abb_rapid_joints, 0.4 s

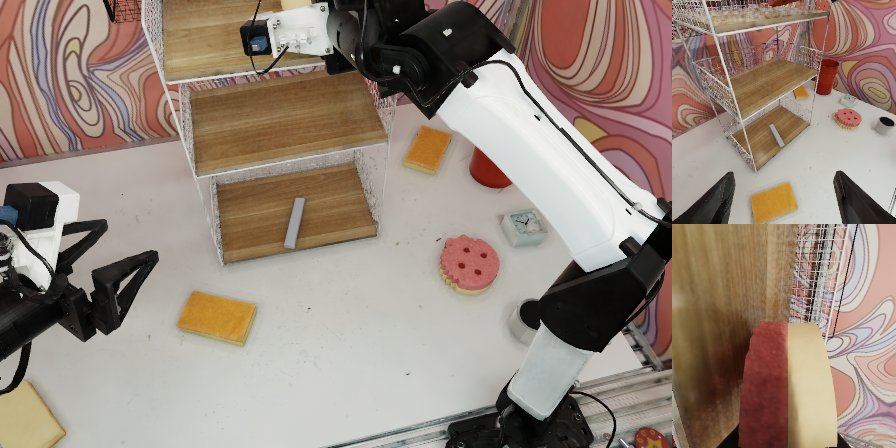R joints 33 95 117 -41 27 -82, 431 -123 460, 95 6 -31, 31 4 95, 29. L joints -21 39 55 -33 23 8, 211 148 355, 67 -69 -27, -72 -70 0, 73. Camera -123 -9 789, 58 -12 -81, -22 -98 -1
T_ROB_R: MoveAbsJ [32.8,95.5,116.7,-41.5,27.3,-81.6], vmax, fine, tool0;
T_ROB_R: g_MoveTo 28.5;
T_ROB_L: MoveAbsJ [-21.5,38.7,54.7,-32.8,23.1,7.7], vmax, fine, tool0;
T_ROB_L: g_MoveTo 72.7;

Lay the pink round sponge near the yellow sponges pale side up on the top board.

T_ROB_R: MoveAbsJ [32.9,96.7,118.4,-42.4,26.4,-81.7], vmax, fine, tool0;
T_ROB_R: g_MoveTo 53.3;
T_ROB_L: g_MoveTo 72.2;
